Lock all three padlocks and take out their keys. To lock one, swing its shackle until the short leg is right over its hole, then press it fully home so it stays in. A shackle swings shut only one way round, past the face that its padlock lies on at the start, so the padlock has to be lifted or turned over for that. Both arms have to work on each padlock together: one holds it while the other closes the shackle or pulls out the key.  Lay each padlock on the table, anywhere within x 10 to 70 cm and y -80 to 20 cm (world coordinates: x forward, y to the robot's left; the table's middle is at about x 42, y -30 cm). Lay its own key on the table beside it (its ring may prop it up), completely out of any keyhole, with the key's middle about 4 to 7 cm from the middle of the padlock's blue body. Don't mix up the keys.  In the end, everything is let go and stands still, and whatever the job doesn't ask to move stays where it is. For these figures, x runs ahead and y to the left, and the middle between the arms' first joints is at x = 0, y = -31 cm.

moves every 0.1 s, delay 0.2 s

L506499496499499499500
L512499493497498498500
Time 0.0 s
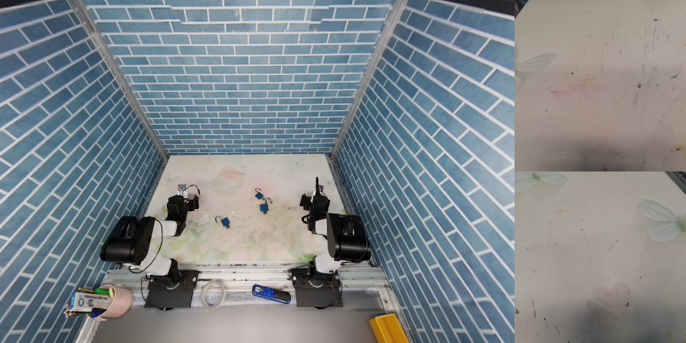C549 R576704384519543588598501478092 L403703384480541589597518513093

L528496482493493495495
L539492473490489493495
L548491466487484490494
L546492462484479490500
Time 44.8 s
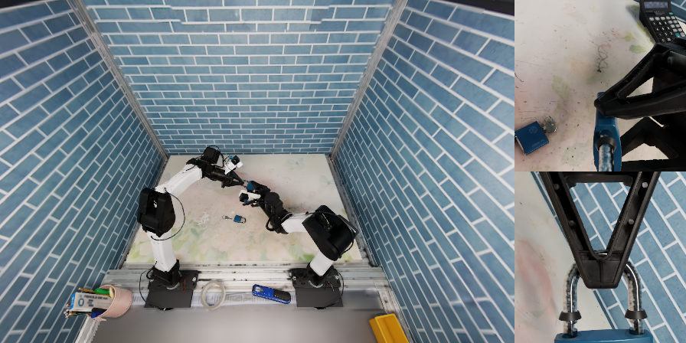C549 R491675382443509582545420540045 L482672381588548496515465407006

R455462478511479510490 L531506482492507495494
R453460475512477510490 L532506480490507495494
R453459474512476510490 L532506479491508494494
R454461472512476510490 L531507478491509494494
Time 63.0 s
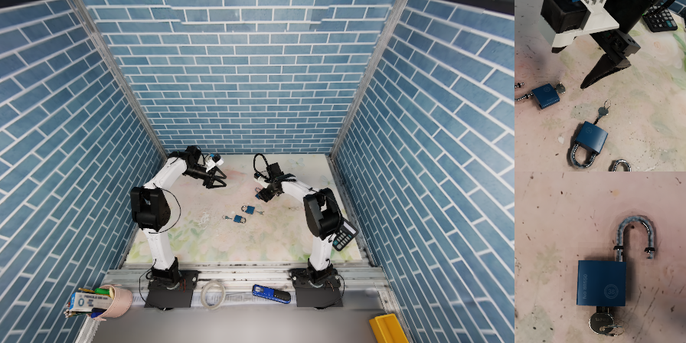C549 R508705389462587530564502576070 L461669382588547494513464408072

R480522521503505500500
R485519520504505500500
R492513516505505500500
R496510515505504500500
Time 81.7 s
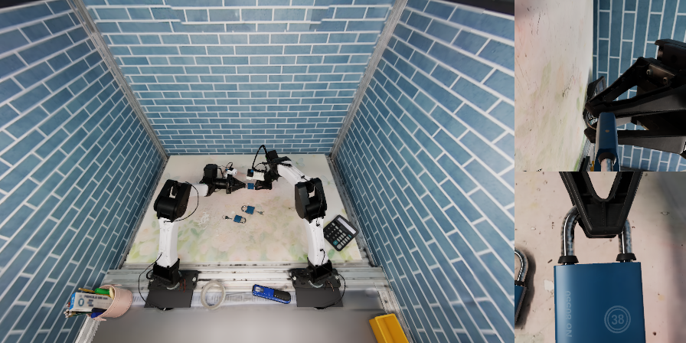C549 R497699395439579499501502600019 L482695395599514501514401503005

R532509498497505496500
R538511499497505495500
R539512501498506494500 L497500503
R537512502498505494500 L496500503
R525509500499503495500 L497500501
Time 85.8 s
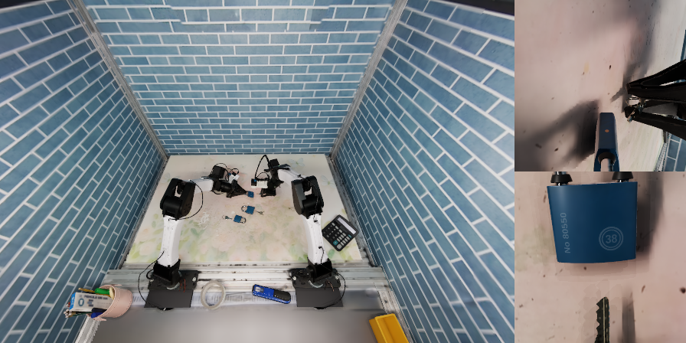C549 R505719397451587497500503600019 L482714396589546502546411500005

R500498501 L500502499
L500502499
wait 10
R500500500500500500517 L500501499499500501534
R500500500500500500517 L500501499499500501534
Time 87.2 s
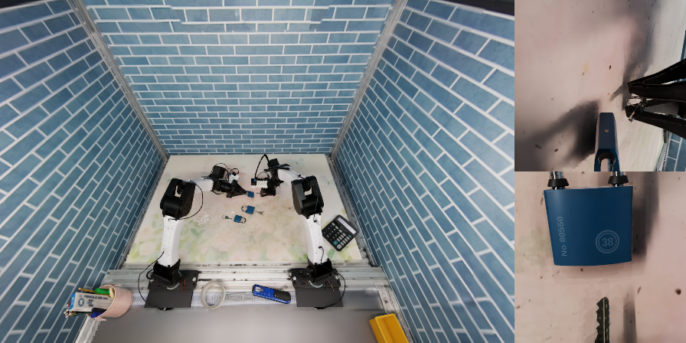C549 R505719397450587498500503600019 L482714396589546502546411500006

R500500500500500500510 L499500499499500500524
L499496501
L499494502
L499494502
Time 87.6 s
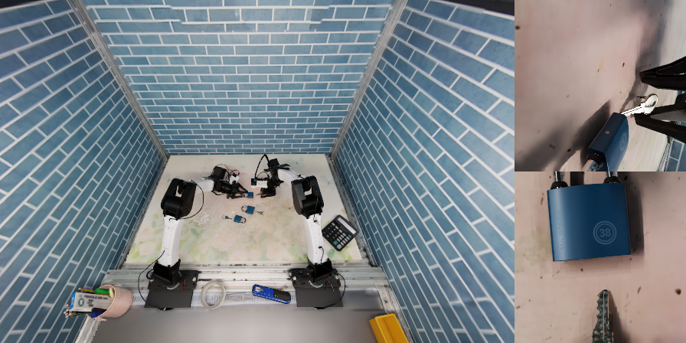C549 R505719397450587498500503600035 L482716395588548501548412502038

R503495500 L495494502
R505491500 L492494502
R512478500 L484494501
R518466501 L475493501
R530453503 L469482501
R540442503503500501500 L467471500
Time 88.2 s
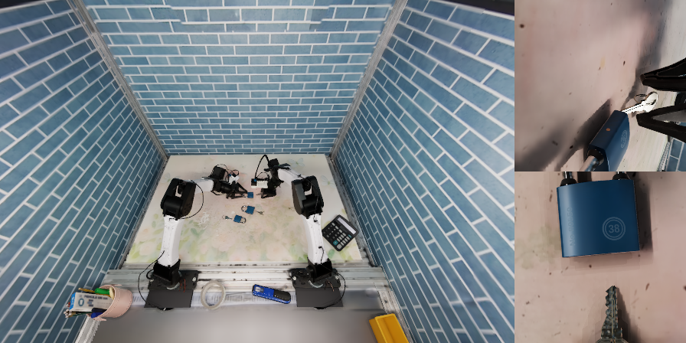C549 R506718396451587496500505600035 L481716395588547501547412502038

R549434501504500501500 L468453499
R554433498503499501500 L470436499503502499500
R545445493501497501500 L461430502505502498500
R533458490500497501500 L450433501506502497500
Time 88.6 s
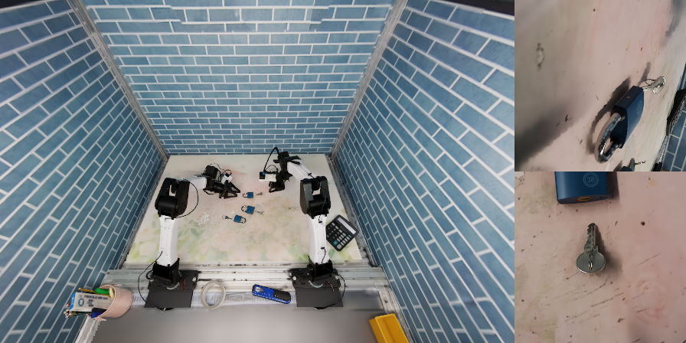C549 R519705399451587499502503600035 L471713394587549500549413506038

R516474486498496501500 L437448496503502497500
R504482486498496502500 L430460491501503497500
R499485491500497502500 L444469488500504497500
R498486494501498502500 L461479486499505497500
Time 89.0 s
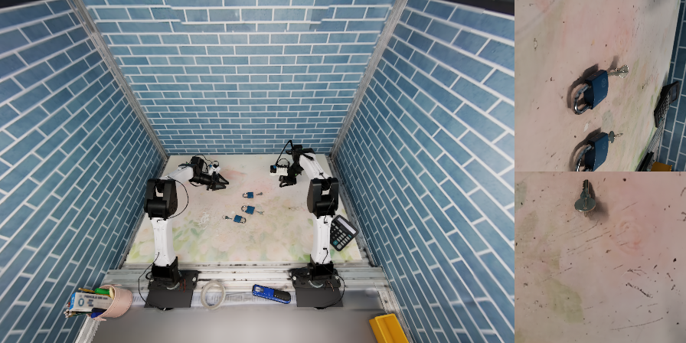C549 R530696400452588499502503600035 L454698398587549504549413502038

R498487496502499502500 L483492484496505496500
R498487497502499502500 L497496486496504496500
R498487498502499502500 L502495491497503496500
R498489498 L502493496499501497500
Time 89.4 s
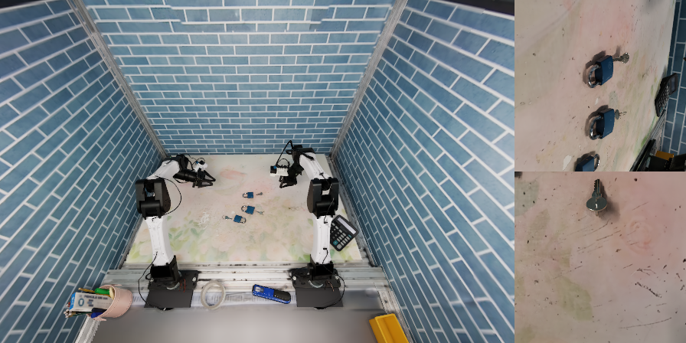C549 R530695398452588497501504600035 L440692397587549504549413499038

R499494499 L502494498499501497500
R500498500 L501494499499500497500
L502494500500500497500
L502496500
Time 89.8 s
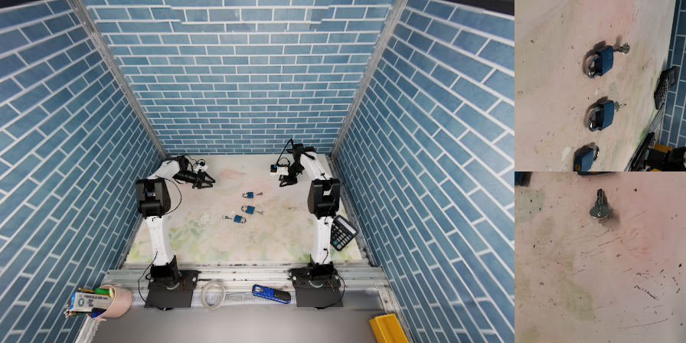C549 R530692398451587498500503600035 L440692395587549502549413500038

L501498500
hold
hold
hold
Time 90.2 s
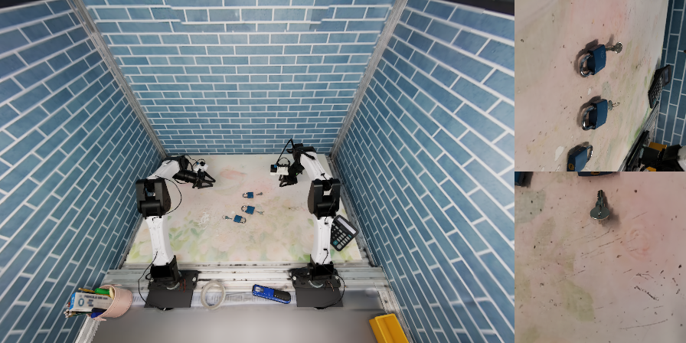C549 R530692398450587498500503600035 L440691395588547502547412500038

hold
hold
hold
hold
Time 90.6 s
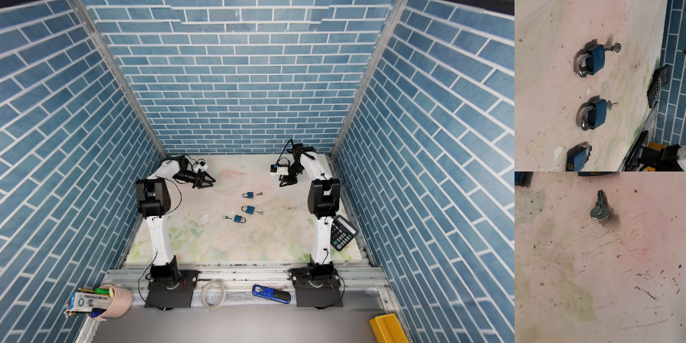C549 R530692398450587498500503600035 L441691395589546502546411500038

hold
hold
hold
hold
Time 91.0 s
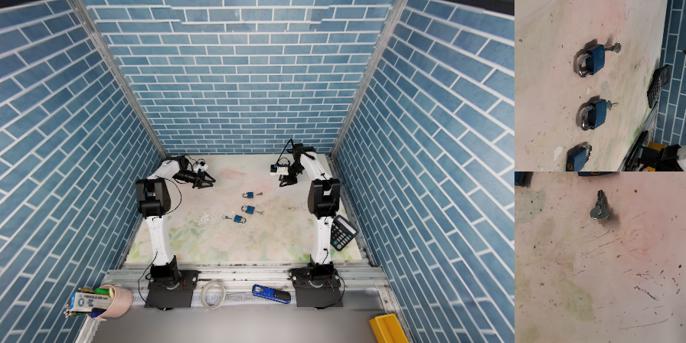C549 R530692398450587498500503600035 L441691395589546502546411500038

hold
hold
hold
hold
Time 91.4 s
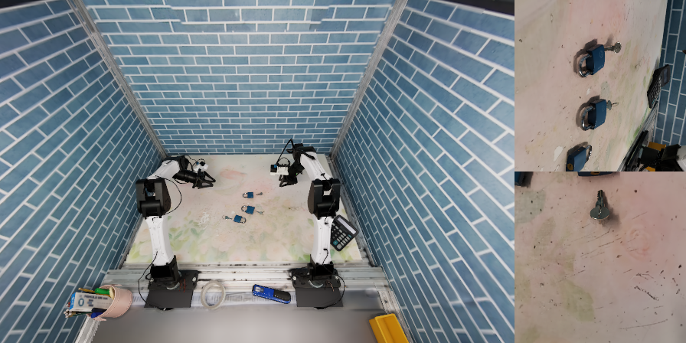C549 R530692398450587498500503600035 L441691395589546502546411500038

done
